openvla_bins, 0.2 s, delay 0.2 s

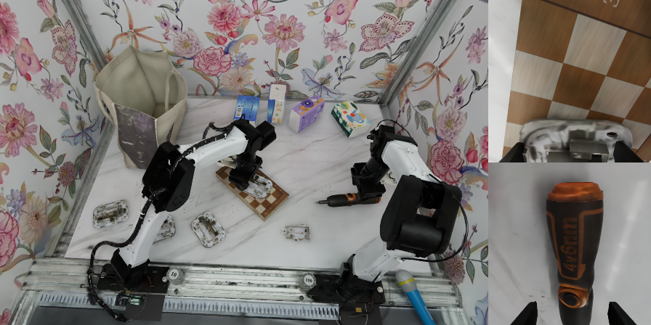R 366 90 883, 0 54 84, 7 84 -54, 56. L 5 59 936, -1 55 83, 47 -74 49, 68. Camera 859, 0 -55 -83

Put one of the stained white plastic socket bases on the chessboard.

134 131 138 134 126 122 149 127 122 110 122 139 142 185
